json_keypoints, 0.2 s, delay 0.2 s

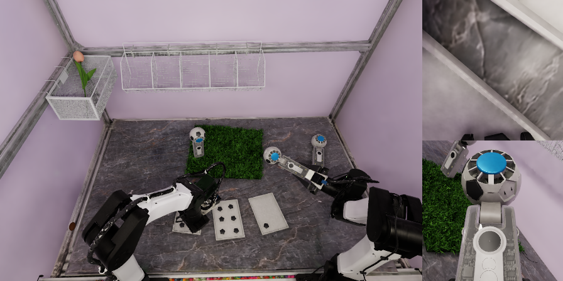R 350 -262 132, 66 75 -8, 64 -50 58, 47. L 202 127 16, -1 0 -100, -79 -61 0, 33. Camera -120 67 878, 64 -1 -77, -2 -100 -1
{"right": {"points": [270.8, -352.3, 142.3, 328.3, -245.8, 112.8, 371.0, -278.8, 151.7]}, "left": {"points": [203.1, 126.3, 135.9, 181.2, 110.6, 16.0, 223.1, 143.3, 15.9]}}

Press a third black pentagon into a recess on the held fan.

{"right": {"points": [270.8, -352.3, 142.3, 342.8, -257.0, 126.0, 356.4, -267.6, 138.5]}, "left": {"points": [201.7, 128.4, 128.8, 183.6, 117.8, 9.0, 214.8, 142.2, 8.6]}}
